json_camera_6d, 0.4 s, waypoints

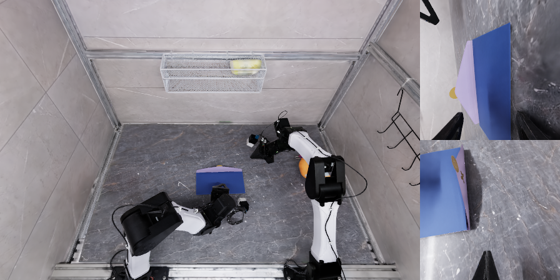R 201 77 1010, -70 39 60, 13 -75 65, 0. L 54 224 934, 23 -31 92, -3 95 33, 59. Camera 905, 1 -64 -77
{"right": {"position": [0.201, 0.077, 1.010], "rotation": [-0.705, -0.530, -0.472, 0.134, -0.752, 0.645], "gripper": 0.000}, "left": {"position": [0.054, 0.224, 0.934], "rotation": [0.973, 0.104, -0.204, -0.032, 0.945, 0.325], "gripper": 0.059}}

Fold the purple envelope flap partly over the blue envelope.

{"right": {"position": [0.201, 0.077, 1.010], "rotation": [-0.702, -0.531, -0.475, 0.134, -0.753, 0.644], "gripper": 0.000}, "left": {"position": [0.052, 0.220, 0.923], "rotation": [0.973, 0.083, -0.216, -0.005, 0.940, 0.340], "gripper": 0.060}}
